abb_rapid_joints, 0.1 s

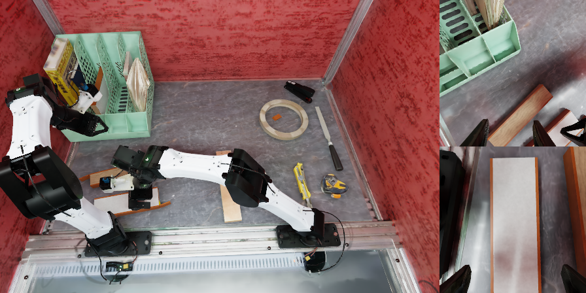R joints 72 141 127 -50 -13 -23, 144 259 77, -7 46 -88, 99 15 0, 90. L joints 25 91 84 -70 28 46, 331 365 207, 37 -34 -86, -46 -87 15, 44. Camera -164 -1 848, 53 -3 -85, -4 -100 1
T_ROB_R: MoveAbsJ [72.3,140.9,126.6,-49.7,-12.9,-23.1], vmax, fine, tool0;
T_ROB_R: g_MoveTo 89.7;
T_ROB_L: MoveAbsJ [24.6,91.3,84.3,-69.8,28.4,46.2], vmax, fine, tool0;
T_ROB_L: g_MoveTo 43.9;

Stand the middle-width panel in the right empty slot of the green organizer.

T_ROB_R: MoveAbsJ [72.2,141.1,126.2,-49.2,-13.0,-23.2], vmax, fine, tool0;
T_ROB_R: g_MoveTo 89.9;
T_ROB_L: MoveAbsJ [24.8,91.0,82.4,-71.8,31.4,47.9], vmax, fine, tool0;
